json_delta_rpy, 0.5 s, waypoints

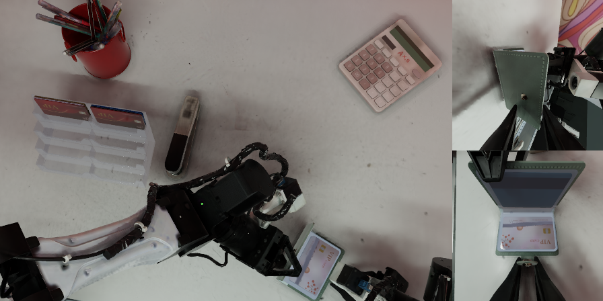R 159 -189 18, 25 68 -69, 93 -36 -1, 21. L 169 -90 72, -30 -77 -57, -20 -53 82, 34. Camera 158 -5 817, 23 6 -97, 18 -98 -1

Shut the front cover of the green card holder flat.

{"right": {"position": {"x": 0.2, "y": 0.3, "z": 0.5}, "rotation": {"roll": -0.4, "pitch": 0.1, "yaw": 0.1}, "grip": 0.00}, "left": {"position": {"x": -8.1, "y": -34.0, "z": -4.0}, "rotation": {"roll": -0.2, "pitch": 0.4, "yaw": 1.4}, "grip": 0.39}}
